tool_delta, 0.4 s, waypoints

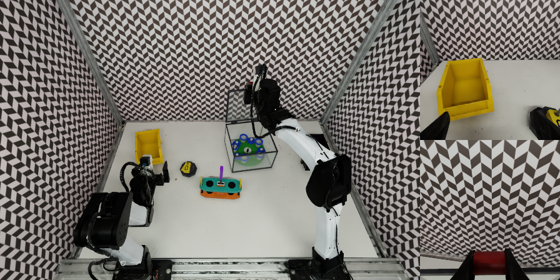R 165 532 721, -13 14 98, 99 -1 13, 30. L -242 757 490, 1 16 99, 100 -1 -1, 94. Camera 886, -1 77 63, 100 1 0

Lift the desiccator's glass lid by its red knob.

R502496513501501500494 L500500500
